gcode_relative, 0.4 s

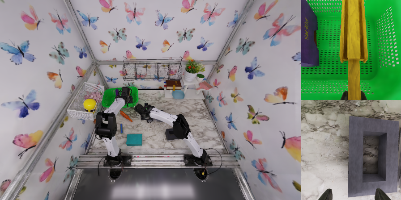R 344 88 79, 42 0 -91, 4 -100 2, 48. L 490 274 155, 63 11 -77, 14 -99 -2, 12. Camera -124 59 888, 64 0 -77, 0 -100 0

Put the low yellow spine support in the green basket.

T1 G91 G1 X-3.7 Y2.9 Z-0.8 A-0.1 B-0.1 C0.4 S46.1
T2 G91 G1 X16.0 Y6.5 Z-10.5 A-0.9 B1.1 C0.3 S0.0
